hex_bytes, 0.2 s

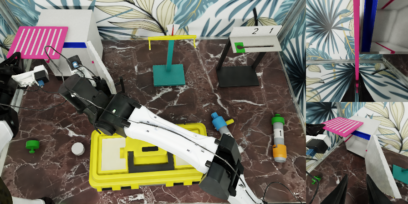R -198 597 359, -41 53 74, 87 -1 48, 41. L -420 591 459, 5 4 100, 3 100 -4, 5. Camera 843, 0 89 45, 100 0 0

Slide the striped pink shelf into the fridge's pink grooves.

8008008008008008009378667FB6B57EF81D7ECFFF
